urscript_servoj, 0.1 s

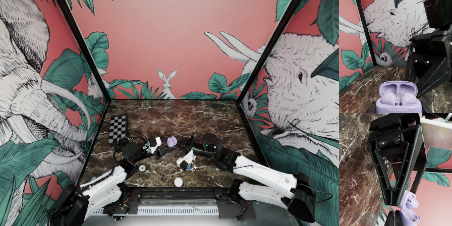R joints 51 60 40 4 -15 -90, 193 13 249, 37 89 -28, 18 23 96, 0. L joints -34 55 16 45 35 6, 197 51 251, 34 -93 10, -92 -35 -16, 49. Camera -126 53 887, 63 -1 -77, 0 -100 0
servoj([0.8984, 1.0559, 0.6988, 0.0646, -0.2699, -1.5704]) # right
rq_move(255) # right
servoj([-0.5898, 0.9567, 0.2802, 0.7935, 0.6075, 0.1011]) # left
rq_move(121) # left

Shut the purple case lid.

servoj([0.9006, 1.0629, 0.7333, 0.0586, -0.2627, -1.5650]) # right
servoj([-0.5896, 0.9586, 0.2771, 0.7933, 0.6079, 0.1012]) # left
rq_move(150) # left
